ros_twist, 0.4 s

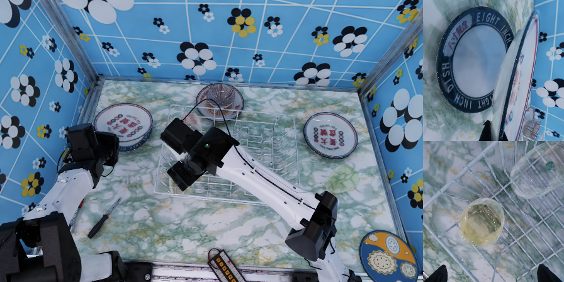R 275 108 186, 19 25 -95, 75 -66 -3, 80. L 393 369 118, 74 0 -67, 66 -12 74, 5. Camera 10 39 865, 47 1 -88, 5 -100 1

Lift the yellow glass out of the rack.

right_twist: {linear: {x: -0.001, y: 0.045, z: -0.010}, angular: {x: 0.01, y: -0.03, z: 0.05}}
right_gripper: {position: 0.081}
left_twist: {linear: {x: -0.002, y: 0.012, z: -0.056}, angular: {x: -0.13, y: 0.01, z: 0.09}}
left_gripper: {position: 0.000}
